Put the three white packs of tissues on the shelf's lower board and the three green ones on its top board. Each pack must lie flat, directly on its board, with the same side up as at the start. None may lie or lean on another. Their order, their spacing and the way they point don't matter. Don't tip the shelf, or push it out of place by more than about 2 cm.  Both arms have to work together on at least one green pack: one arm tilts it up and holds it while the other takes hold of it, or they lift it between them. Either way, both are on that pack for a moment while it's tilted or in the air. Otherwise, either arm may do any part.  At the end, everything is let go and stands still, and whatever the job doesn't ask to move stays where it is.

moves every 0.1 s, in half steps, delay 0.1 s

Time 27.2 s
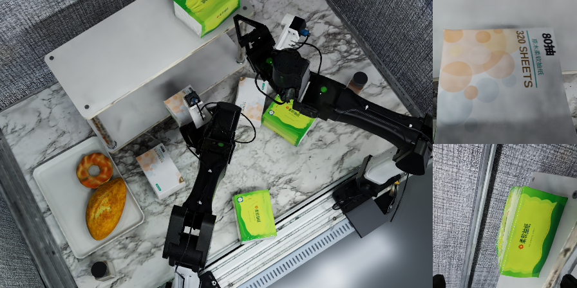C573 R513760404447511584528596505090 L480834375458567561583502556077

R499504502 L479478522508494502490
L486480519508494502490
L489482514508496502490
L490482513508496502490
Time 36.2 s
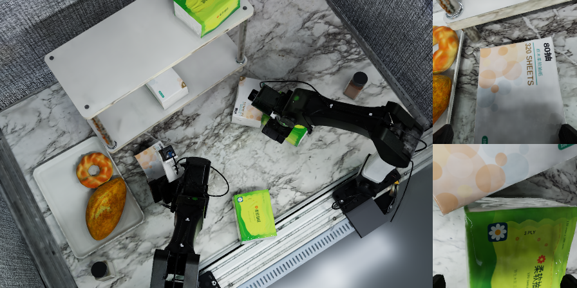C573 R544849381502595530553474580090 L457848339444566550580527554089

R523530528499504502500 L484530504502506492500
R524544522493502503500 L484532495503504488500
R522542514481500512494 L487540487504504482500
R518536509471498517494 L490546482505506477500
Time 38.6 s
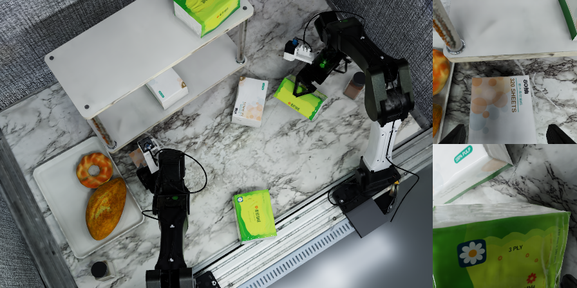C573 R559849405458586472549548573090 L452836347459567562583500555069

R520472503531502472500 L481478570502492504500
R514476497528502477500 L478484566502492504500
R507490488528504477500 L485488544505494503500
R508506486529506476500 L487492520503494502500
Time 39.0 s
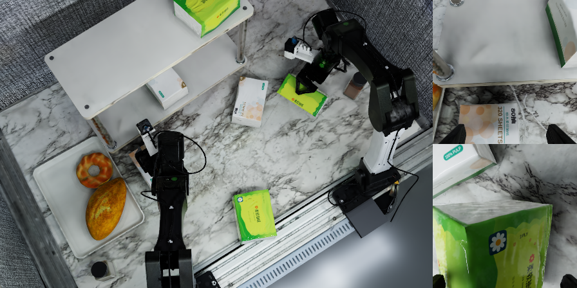C573 R561845407469594486553529580090 L451833357458566562583501556069

R507516488533506473500 L491492511503494502500
R508518498537506474500 L493492512503494502500
R513514510534506479500 L493492512503494502500
R513512510526508485500 L493492512503496502500
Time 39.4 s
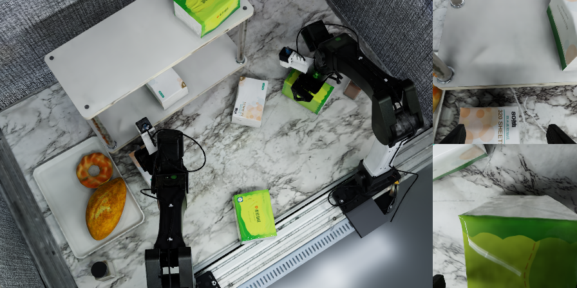C573 R560847404482598500554510583090 L450833357457566561582501557069

R513504510517508492460 L495492511
R511500505509506496460 L496496507
R508496498505504499467 L497498505
R508496495504504500482
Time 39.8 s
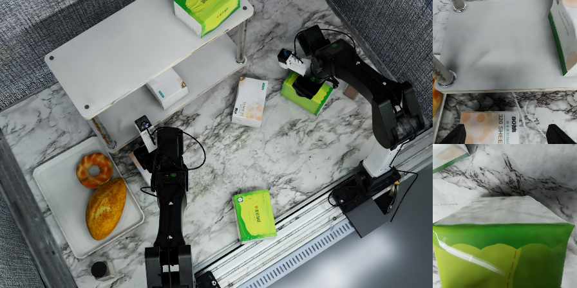C573 R561849406487599508556501583056 L449832358455565561582501558069

R507496493503504499485
R507496493502502501485 L501496503
R506496494502502501485 L501496503
R503496495
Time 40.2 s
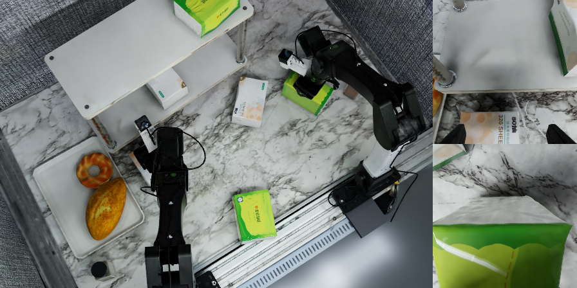C573 R562849406487599509557500582055 L449832358455565561581501558069

R501496498
hold
hold
R499484502
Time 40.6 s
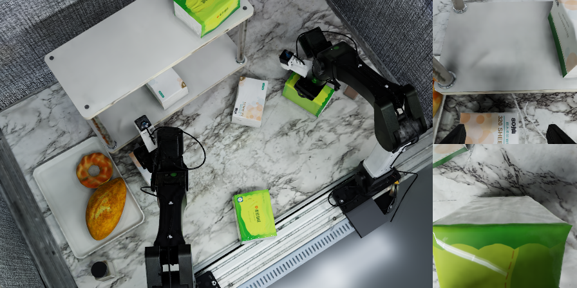C573 R562848405487599509557500582055 L449832358455565562581501558069

R499468502
R498456503
R497448505
R497452505
R497460501
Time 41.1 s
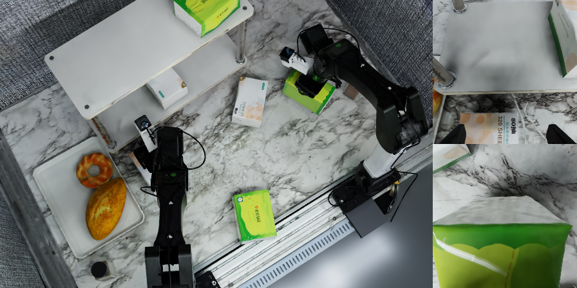C573 R562844405487599510557499582055 L449832358455565562581501558069

R498468499
R498470499
R499470502
R498470503
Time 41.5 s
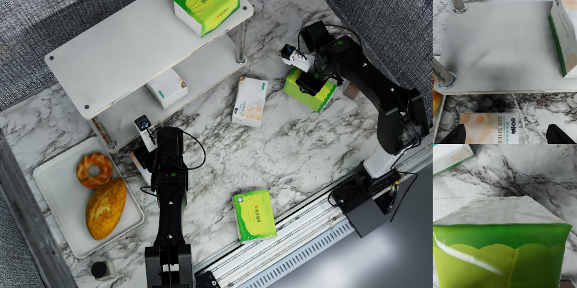C573 R562840405487599509557500582055 L449832358455565562581501558068

R497472505
R497476505
R498482503
R498486503
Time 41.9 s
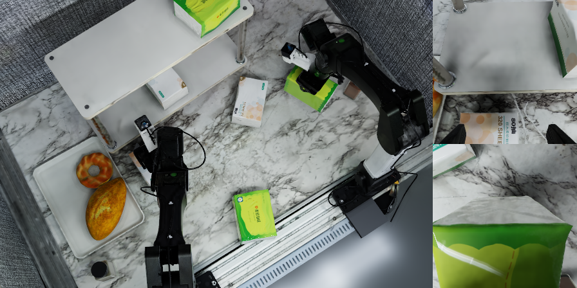C573 R562838405487599509557500582055 L449832358455565562581501558068

R497486505
R497486505
R497486505
R495488504
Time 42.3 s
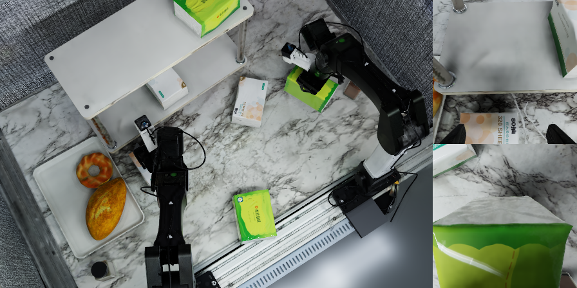C573 R562837405487599509557500582055 L449832358455565562581501558068

R496492502
R497496501
hold
hold
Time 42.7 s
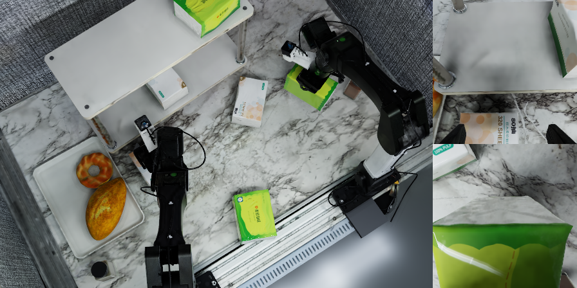C573 R562836405487599510557499582055 L449832358455565562581501558068

hold
R495492492514496504490 L508504472505500491522
R493482484529494506490 L514508443509498482522
R495484481529494506490 L517510438510500480512
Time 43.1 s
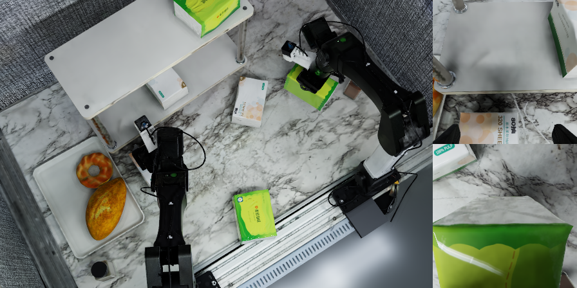C573 R562835405486598512557498582055 L450832357456565562581500558084

R489482479533496504490 L519512430508500479500
R483488485534498502490 L522518429508500479500
R483494482532498501490 L524528423505502480500
R478482475539496501490 L520544425508502475500
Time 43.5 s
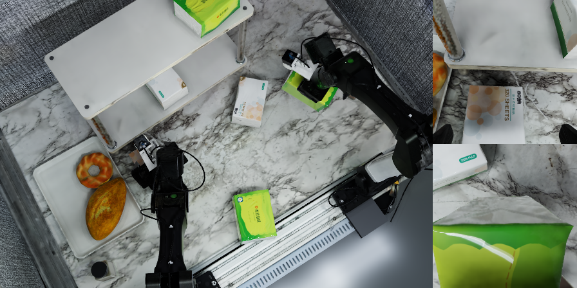C573 R560830399481594527553487584055 L452833346460565565580490559089

R469468474546498502490 L514556431512502470500
R475476483538500502490 L511552451509502473500
R472470485539502501490 L513532475507502481500
R469468486540504499490 L514506499507504488500
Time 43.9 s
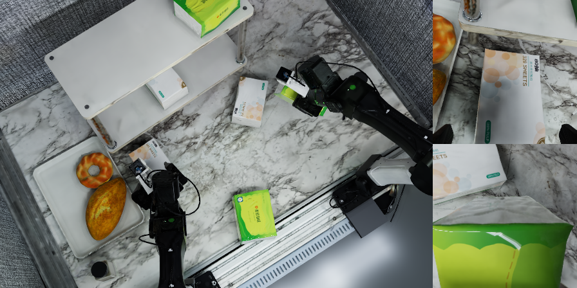C573 R554824391476588542547472584055 L452840335467567566577479560089

R469472486539504498490 L512502503506504494500
R465464484539504501490 L510504499503504495500
R465460488542506500490 L509506496
R462458486543506498490 L508508495
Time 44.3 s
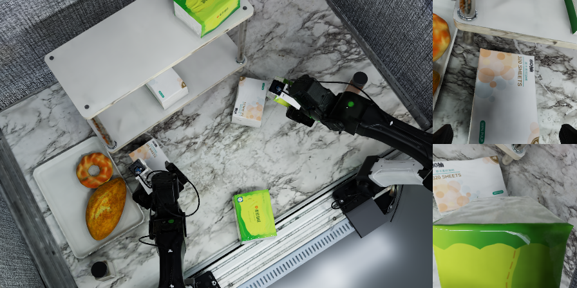C573 R548818384474580554543459581055 L453840335469566568577476559089

R456450485542504500490 L506508494
R452438490544506501490 L503508495
R445430490546506502490 L501504498
R461450502535508500490
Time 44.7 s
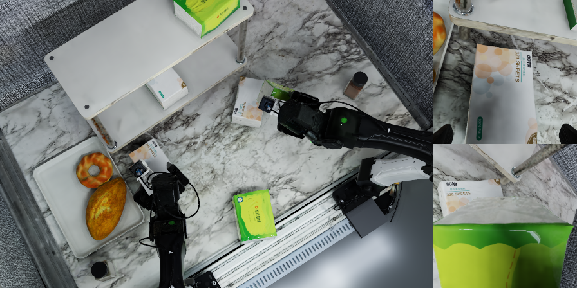C573 R540811377471570565537446575055 L454841335471567569578474558089

R464454501534508498490
R459450498535506496490
R445440487540502496490
R453452492533502499490
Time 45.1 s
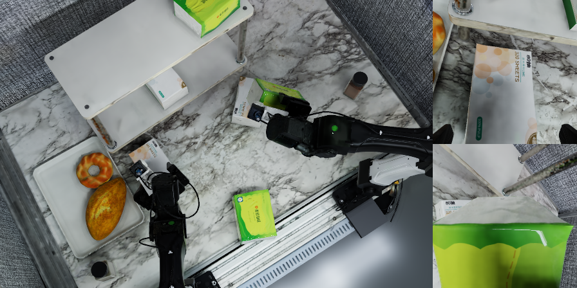C573 R533803373469561573534436568055 L454841335471566569577474558089

R457452497534504498490
R453446497537502497490
R438436490540500496490
R449450492533500497490
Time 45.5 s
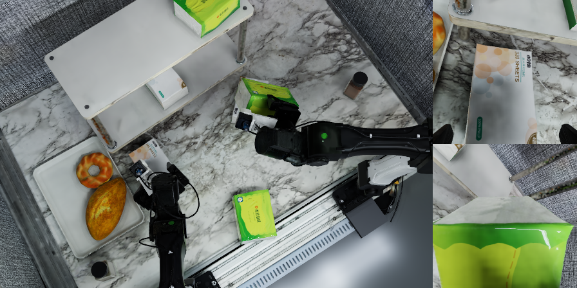C573 R525796369466552578531428562055 L454841335471566569577474558089

R448448496535500496490
R445446497536500494490
R431436490540496496490
R440448494533498499490
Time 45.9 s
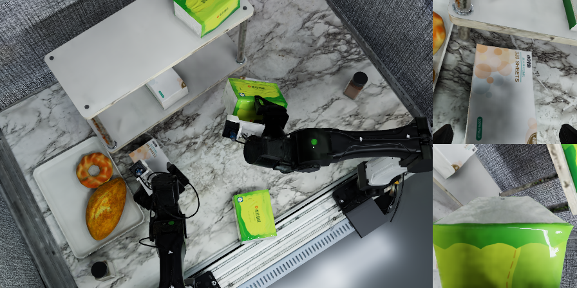C573 R517789365464544582526420554055 L454841335471566569577474558089

R441448497534498498490
R436442498534496498490
R423434495537494497490
R437446496531496500490
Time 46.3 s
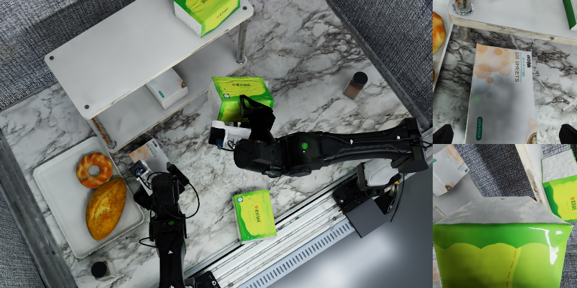C573 R508782363459535584520413545055 L454841335471566569577474558089

R436446498532496498490
R431444502533494497490
R417436501534492498490
R433448501528496501490
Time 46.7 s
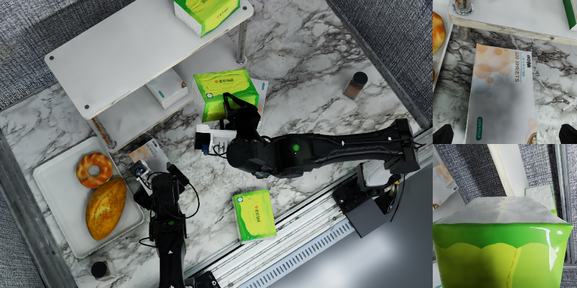C573 R498775362454526585514408535055 L454841335471566569577474558089

R431448509528494501490
R428448514529490499490
R415440521531486500490
R433456518523490500490
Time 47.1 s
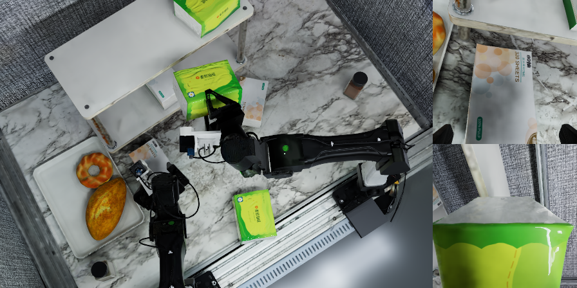C573 R489768362449517584508403524055 L454841335471566569577474558089

R430460525525486501490
R428460533526482500490
R424460540528480501490
R424470555531476500490
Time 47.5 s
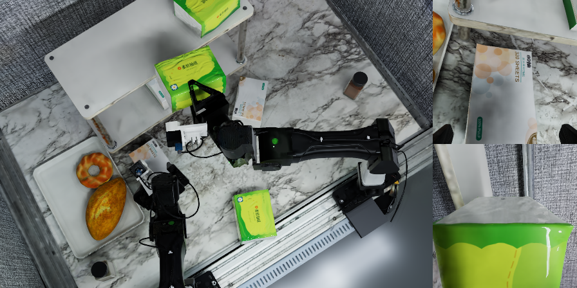C573 R480762366443510582503401514055 L454841335471566569577474558089

R429480562532470498490
R438486556528472501490
R442506549521480504490
R442522533513484506490
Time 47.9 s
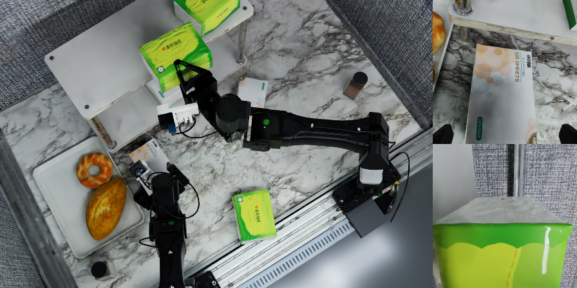C573 R474760378435503576498400502055 L454841335471566569577474558089

R447530526507490507490
R456534518505492508490
R468528518505496510490
R477522519504500512490
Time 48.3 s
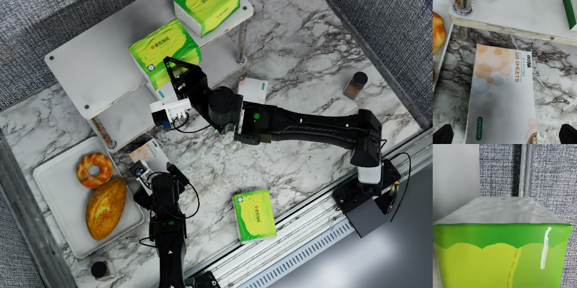C573 R468765381431503572496400499055 L454841335471566569577474558089

R481524516505500510490
R481532512505500508490
R482538510503500507490
R485538509503502507490
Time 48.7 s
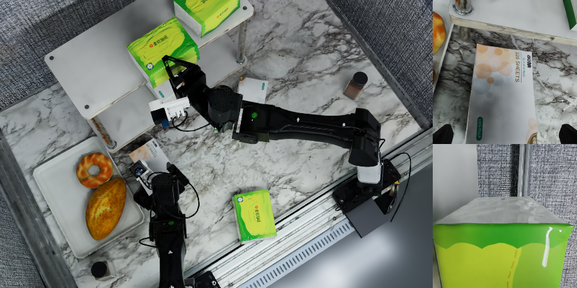C573 R467766382430500572498400498055 L454841335471566569577474558089

R487532511503502507490
R490524505503502507537
R493520503503502507537
R493516503503502507524
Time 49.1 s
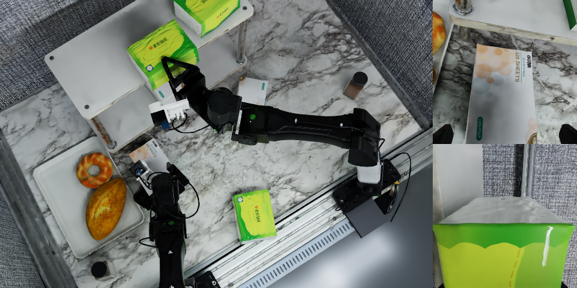C573 R467769382430500572498400498078 L454841335471566569577474558089

R493518503
R493514503501502505500
R493514503501502505500
R493514503501502505500
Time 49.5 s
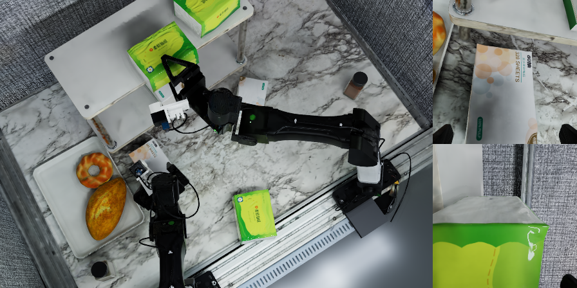C573 R467769382430500572498400498090 L454841335471566569577474558089

R492514505
R493512503
R493512503
R496512502
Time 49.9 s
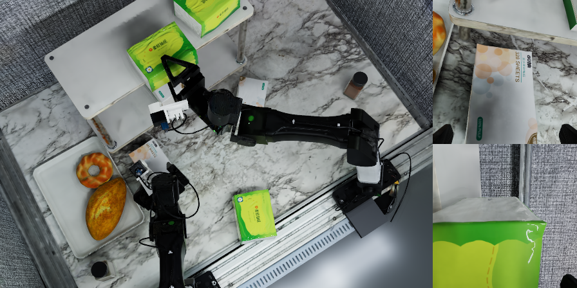C573 R466769382430497572501400497090 L454841335471566569577474558089

R496512502
R499510502
R499510502
R500508500
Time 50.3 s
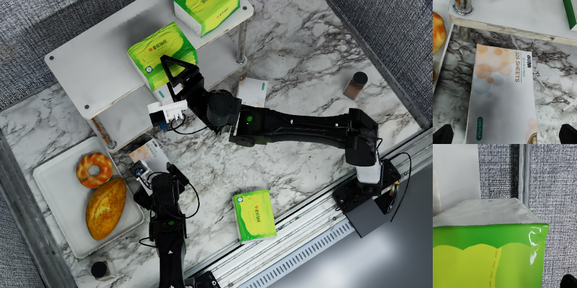C573 R466770382430496572502400497090 L454841335471566569577474558089

R500508500
R500508500
R499506502
R500506500
R500504500
hold
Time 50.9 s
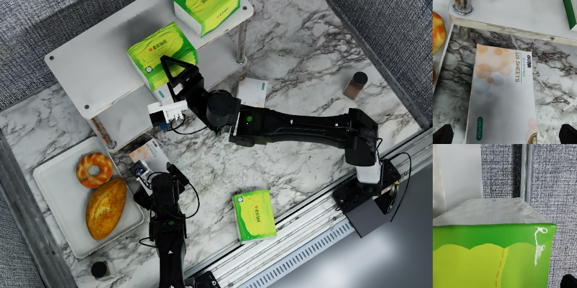C573 R466771382431497572501400497090 L454841335471566569577474558089

hold
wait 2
R510500483499512502500
R522500469497524501500
R533500454497534501500
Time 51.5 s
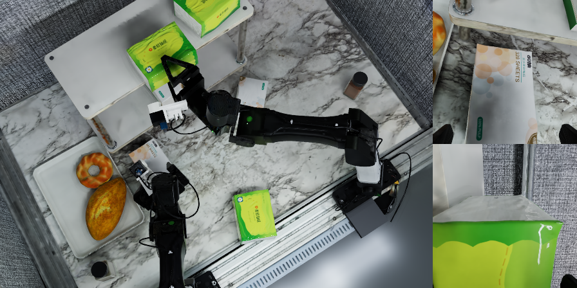C573 R467771382433498574500400497090 L454841335471566569577474558089

R541500445497538501500
R540484466499532502500
R538468488499524502500
R533442508499516502500
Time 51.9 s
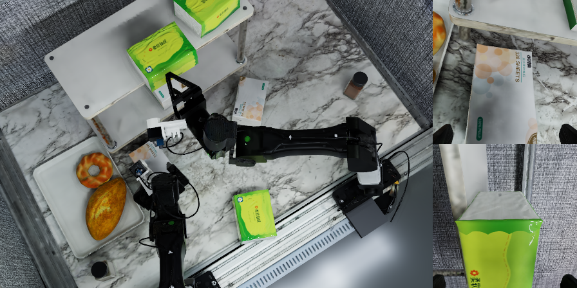C573 R470772372443499582499400498090 L454841335471566569577474558089

R531412519500510504500
R511412540499506509500
R492436563500504507500
R482466564
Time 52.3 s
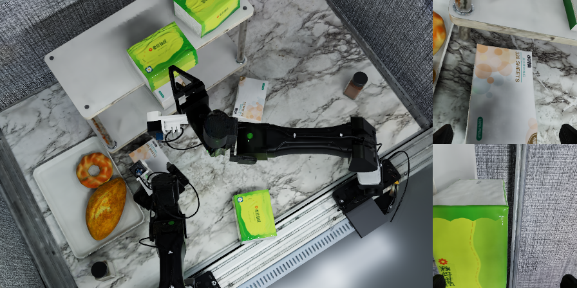C573 R472763375448499585500400498090 L454841335471566569577474558089

R462500561
R452514552499494497500
R449506553500492500500
R454494556501494503500
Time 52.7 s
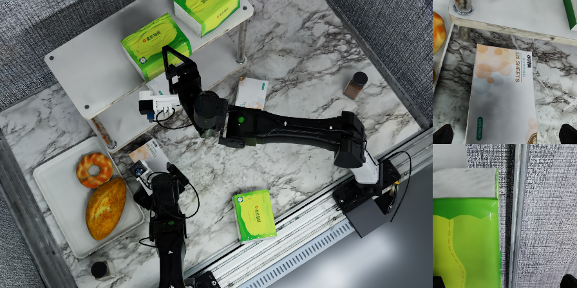C573 R467764386450499587499400498090 L454841335471566569577474558089

R488472516500494504500
R518456471500494504500
R542444439500494504500
R545438438500496507500
